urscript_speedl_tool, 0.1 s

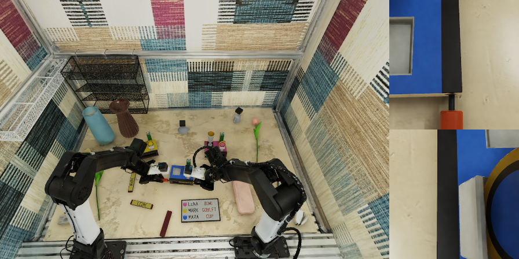R -1 859 378, -61 79 7, 12 0 99, 4. L -165 860 394, 63 77 -9, -12 -2 -99, 13. Camera 887, -1 78 62, 100 1 0

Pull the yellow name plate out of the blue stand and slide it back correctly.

speedl(in_tool([0.000, 0.000, 0.000, 0.00, 0.00, 0.00]), a=5) # right
rq_move(255) # right
speedl(in_tool([0.000, 0.000, 0.000, 0.00, 0.00, 0.00]), a=5) # left
rq_move(255) # left
